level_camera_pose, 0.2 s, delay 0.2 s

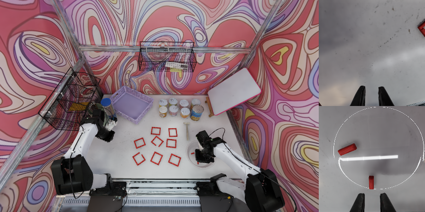R 261 850 251, -5 100 -1, 99 5 -10, 18. L -308 774 362, 6 99 15, 93 0 -36, 19. Camera 896, 0 78 63, 100 -1 0
R565712313495600499599505490018 L423693340506599515593500464019

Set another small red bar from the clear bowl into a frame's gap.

R565712313494600499599506491018
